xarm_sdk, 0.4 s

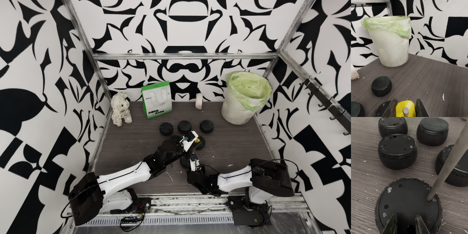R 201 -13 57, 83 27 -48, 32 -95 2, 22. L 227 -29 268, 53 -84 -11, -85 -53 -6, 22. Camera -129 98 898, 63 -3 -78, -2 -100 2
right.set_servo_cartesian([201.1, -12.5, 56.7, 178.0, -61.4, 20.5])
right.set_gripper_position(194)
left.set_servo_cartesian([227.1, -28.7, 268.2, -150.2, -82.6, -87.8])
left.set_gripper_position(201)

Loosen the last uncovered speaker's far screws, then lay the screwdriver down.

right.set_servo_cartesian([195.2, -23.0, 41.3, 171.7, -57.7, 27.4])
right.set_gripper_position(197)
left.set_servo_cartesian([229.6, -30.0, 268.8, -138.3, -83.5, -99.5])
left.set_gripper_position(0)
